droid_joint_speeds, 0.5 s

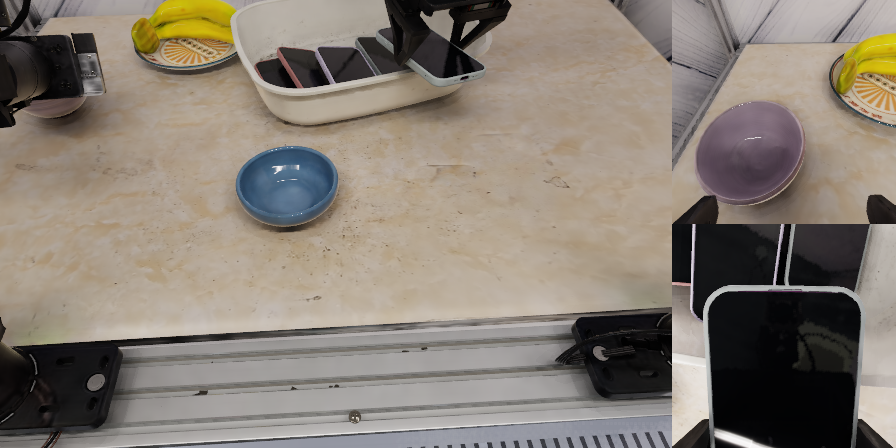R joints 26 107 86 -56 -3 5, 363 -123 122, 19 15 -97, 37 -93 -7, 75. L joints 3 85 25 33 -9 0, 383 352 110, 88 20 -44, 18 -98 -8, 87. Camera -155 14 410, 65 -2 -76, -5 -100 -2

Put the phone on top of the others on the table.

[-0.14, -0.64, -1.02, 0.36, 0.06, -0.12, 0.30, 0.00, 0.00, 0.00, 0.00, 0.00, 0.00, 0.00]
